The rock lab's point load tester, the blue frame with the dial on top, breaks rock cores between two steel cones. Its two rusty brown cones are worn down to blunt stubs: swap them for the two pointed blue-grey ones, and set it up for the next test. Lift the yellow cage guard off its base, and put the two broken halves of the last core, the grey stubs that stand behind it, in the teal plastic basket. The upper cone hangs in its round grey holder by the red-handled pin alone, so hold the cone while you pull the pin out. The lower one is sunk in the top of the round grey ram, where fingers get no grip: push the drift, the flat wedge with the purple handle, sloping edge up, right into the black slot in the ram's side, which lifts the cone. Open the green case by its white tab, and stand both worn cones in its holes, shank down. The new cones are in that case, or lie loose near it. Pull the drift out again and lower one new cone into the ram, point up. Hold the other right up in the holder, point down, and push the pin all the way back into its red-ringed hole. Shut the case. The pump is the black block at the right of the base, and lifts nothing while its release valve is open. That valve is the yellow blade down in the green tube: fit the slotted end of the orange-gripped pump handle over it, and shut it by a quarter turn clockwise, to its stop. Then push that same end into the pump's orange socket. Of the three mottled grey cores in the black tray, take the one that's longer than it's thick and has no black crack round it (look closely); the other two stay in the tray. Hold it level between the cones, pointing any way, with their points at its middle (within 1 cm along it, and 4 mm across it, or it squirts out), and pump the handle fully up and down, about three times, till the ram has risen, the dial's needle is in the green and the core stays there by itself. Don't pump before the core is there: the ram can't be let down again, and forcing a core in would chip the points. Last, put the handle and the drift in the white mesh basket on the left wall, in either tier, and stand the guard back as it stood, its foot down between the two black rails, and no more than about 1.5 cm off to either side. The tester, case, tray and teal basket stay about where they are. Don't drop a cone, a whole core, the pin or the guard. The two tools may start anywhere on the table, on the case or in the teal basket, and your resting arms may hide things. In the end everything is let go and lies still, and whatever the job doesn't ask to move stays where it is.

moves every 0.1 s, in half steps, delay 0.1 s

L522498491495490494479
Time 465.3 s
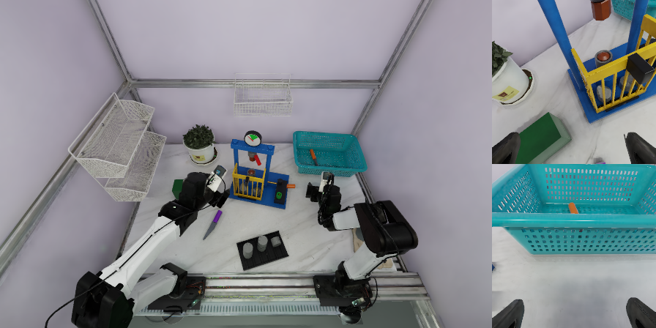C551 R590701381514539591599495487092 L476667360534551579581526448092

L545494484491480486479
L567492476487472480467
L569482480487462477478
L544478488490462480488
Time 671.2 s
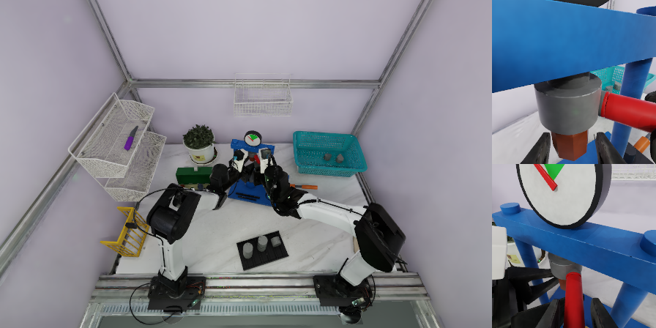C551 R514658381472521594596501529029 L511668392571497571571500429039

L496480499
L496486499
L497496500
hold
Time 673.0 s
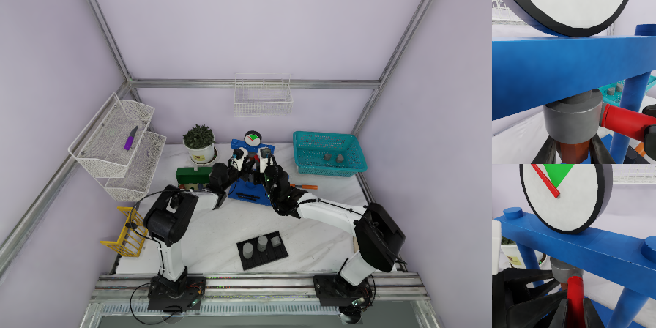C551 R514657381471520594596501529015 L510665392569497572572500431027

R501506498
R501506498
R503506500
R503506500
R501506498
R501506498
R501506498
R501506498
R501506498
R501506498
R501506498
R508480483503500502490
R516454469507500508490
R519454462507500508490
R521456463507502508490
R517456468510504510490
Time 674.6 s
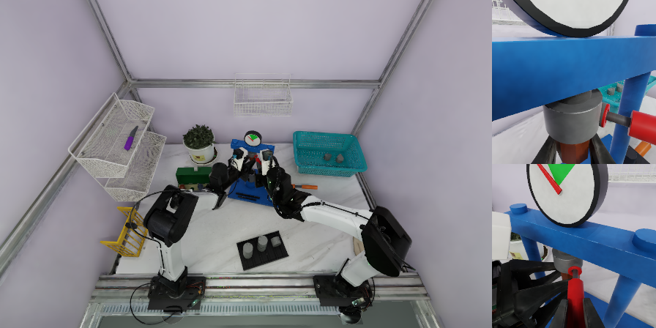C551 R515657377470521593595501531015 L510665392569497572572500431027

R515458471509504512490
R511466483508504509490
R505474494507506508490
R502480501507504508490
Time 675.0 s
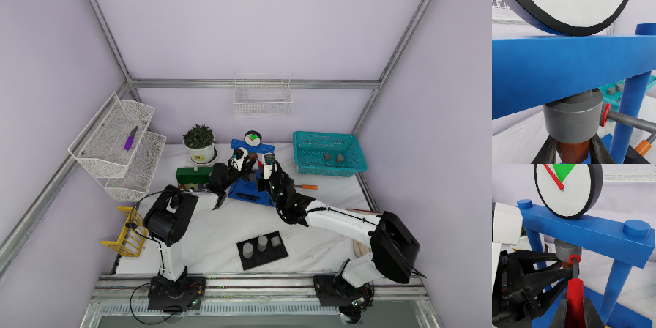C551 R517657373470521593595500531015 L510666392569497572572500431027

R500486503505504506490
R496490505504504505490
R495496506504504505490
R495500506502504504490
R497502508
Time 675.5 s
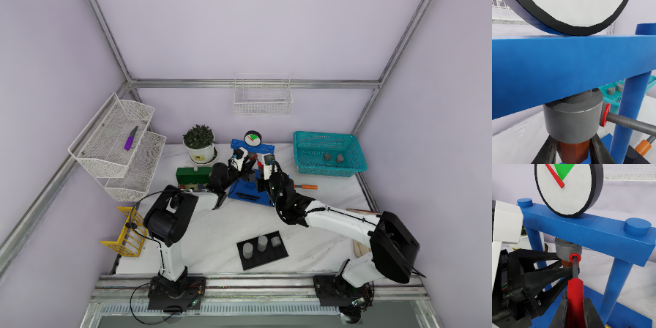C551 R517657373470521593595500531015 L510666392569497572572500431027

R497502508
R496502505
R496502505
R498502503
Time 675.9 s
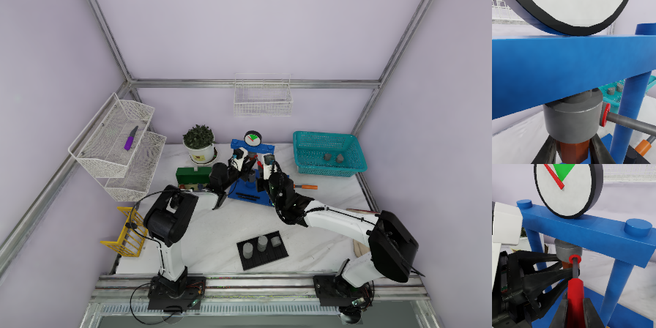C551 R516657373470521593595500531015 L510666392569497572572500431027

R498502503
R498502503
R498502503
hold
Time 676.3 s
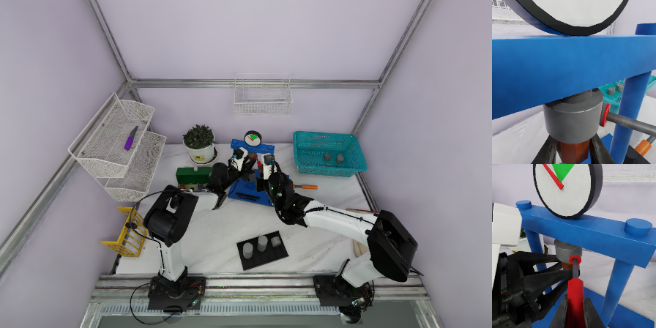C551 R516657373470520593595501530015 L510666392569497572572500431027

hold
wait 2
L499506502
L495512504498500503490
L496514505
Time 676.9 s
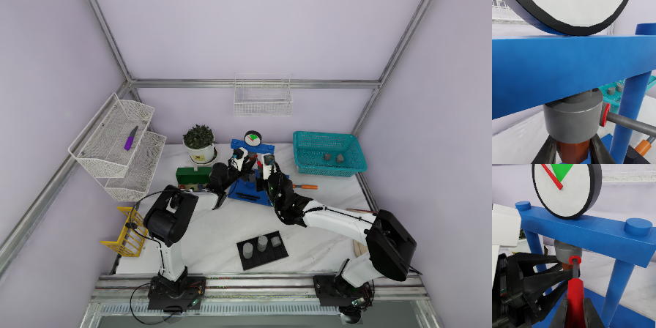C551 R516657374471520594596502529015 L510666392569497572572500431027

L495516506495498504490
L494524505492498507490
L492532504491498508490
L492538501490498510490
L490544497488498509490
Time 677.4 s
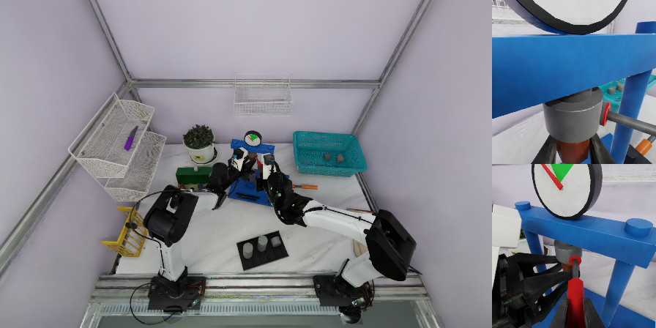C551 R516657374471520594596502529015 L510666392569497572572501431027

L491544498488498509490
L493532500491498506490
L493524500494498505490
L493524500495500506490
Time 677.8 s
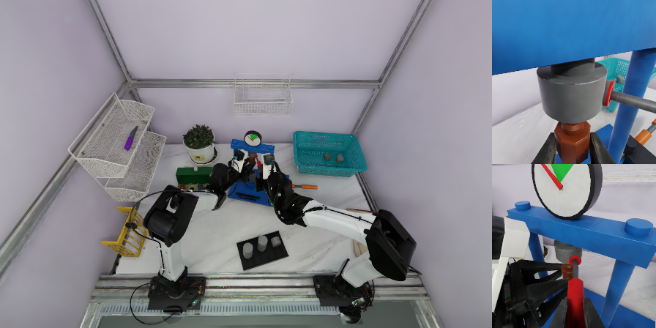C551 R516657374471520594596502529015 L509670391569503572572500431027

L491524498496500505490
L491526496495500506490
L491528496494498505490
L491528496494500505490
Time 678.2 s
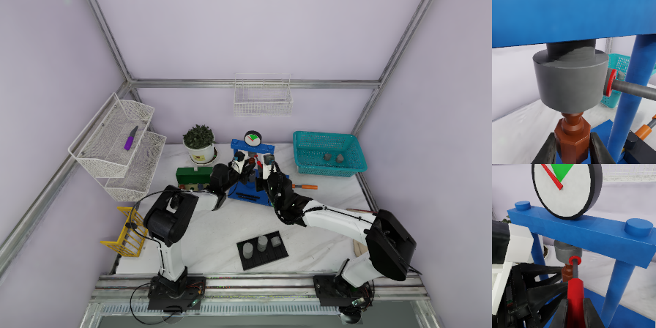C551 R516657374471520594596502529015 L509672391569506572572500431027

L491520498
L493514500
L494510498
L493510500
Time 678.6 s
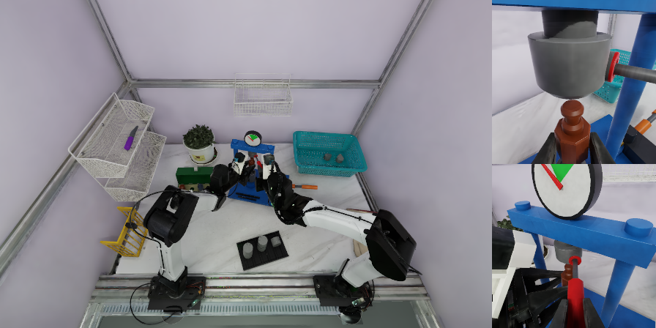C551 R516657374471520594596502529015 L509674391569508572572499431027

L493510500
L493508500
L497508498
L497504500
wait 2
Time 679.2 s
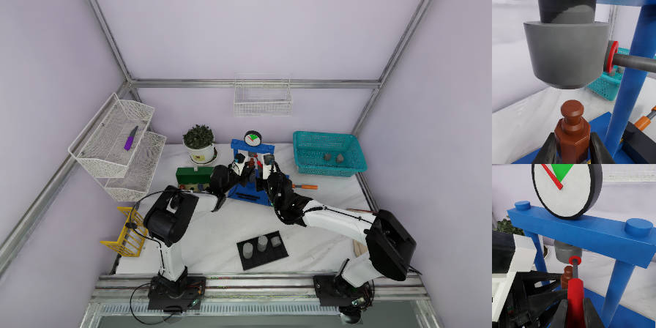C551 R516657374471520594596502529015 L509675390569509572572499431027

hold
hold
hold
hold
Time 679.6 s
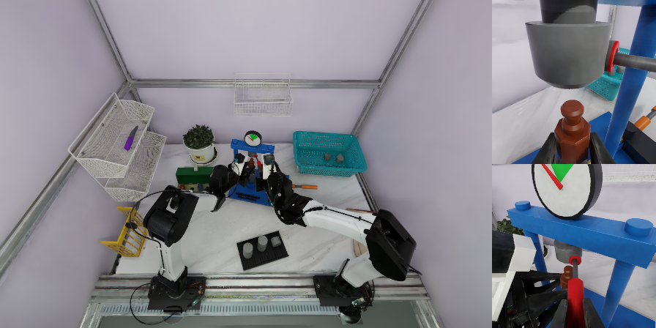C551 R516657374471520594596502529015 L509675390569509572572499431027

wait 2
L483500477
L464502455
L452502441499502504490
L454476442505504506490
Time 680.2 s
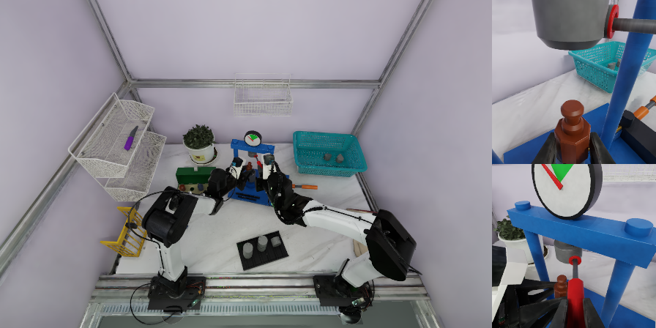C551 R516657374471520594596502529015 L505680386569513571572498431027

L472458461508514516490
L486468472502522530490
L492468474498528539490
L493460470499530544490
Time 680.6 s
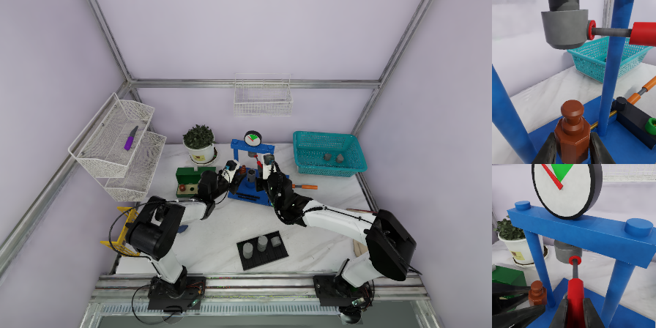C551 R516657374471520594596502529015 L499676381571516569569506428027

L490470464498532546490
L488490460493534548490
L483520457485532552490
L479538451479532554490
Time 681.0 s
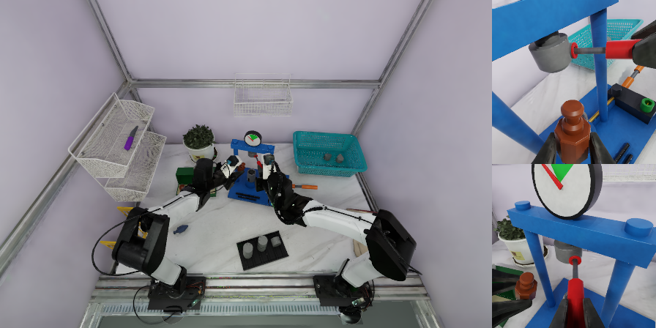C551 R516657374471520594596502529015 L497670379574530560556522420027

L475556448474532553490
L475566448471532551490
L470566444472532549490
L468568440471532551490
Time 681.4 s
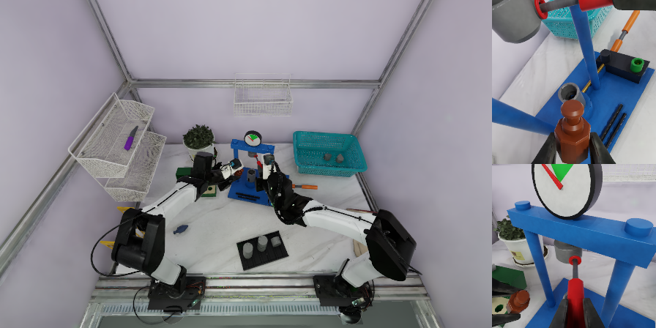C551 R516657374471520594596502529015 L493676376571552548539528412027

L459562436473534552490
L454552435474534553490
L451548435476534555490
L450552431476532555490
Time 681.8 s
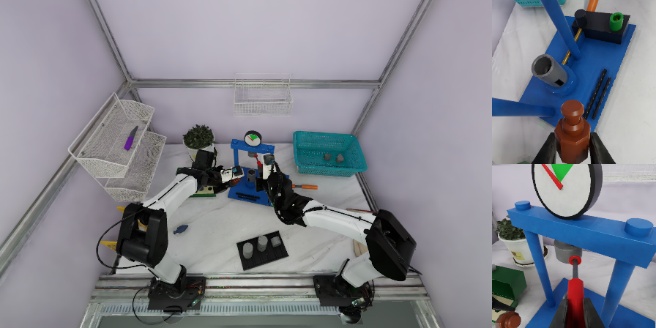C551 R516657374471520594596502529015 L489683371562571534518529406027

L448558427475532556490
L446560426475532556490
L446560429475532556490
L447560431476532555490
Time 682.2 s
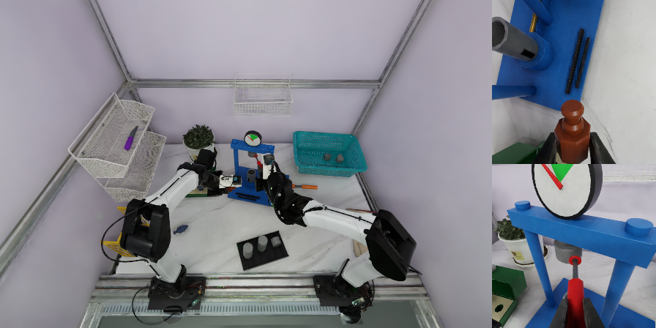C551 R516657374471520594596502529015 L481691365546586522499526403027

L451560432476534555490
L450562434476534555490
L455564438477532553490
L457562442478528549490
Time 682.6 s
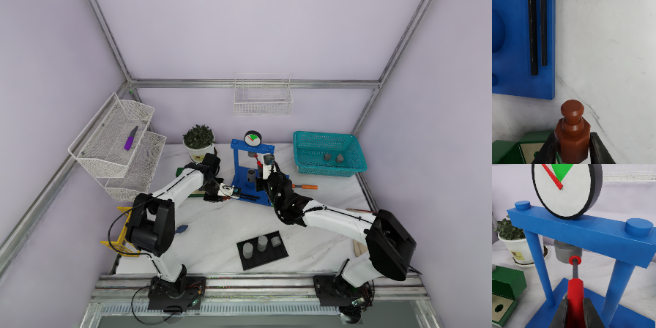C551 R516657374471520594596502529015 L475700361526596513479518404027

L461554442477522543490
L465552443478516536490
L471544445478512529490
L476540449480510523490
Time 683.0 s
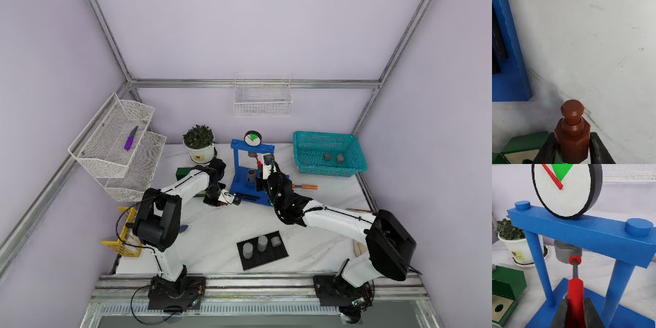C551 R516657374471520594596502529015 L472708359511599509468512406027

L481532453481508518490
L484524455482506517490
L486522456482506514490
L488524456481504511490
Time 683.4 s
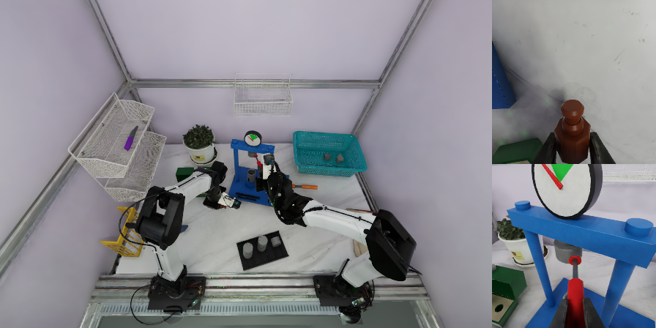C551 R516657374471520594596502529015 L470711358507599508465510407027

L487528455481504511490
L487530455480502510490
L487522455480502510490
L488516456480502510490
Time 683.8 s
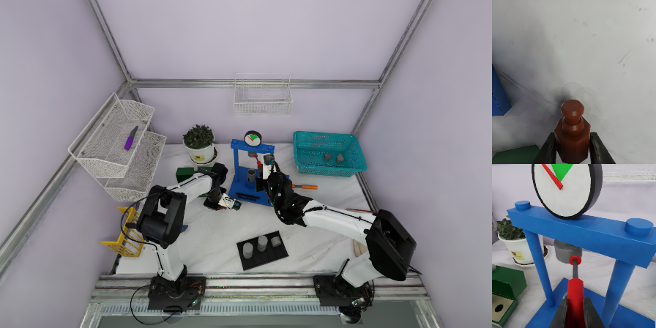C551 R516657374471520594596502529015 L470714358506599508464510407027

L488510456481502511490
L487510455481502511490
L488510453480502510490
L488510453480502510490
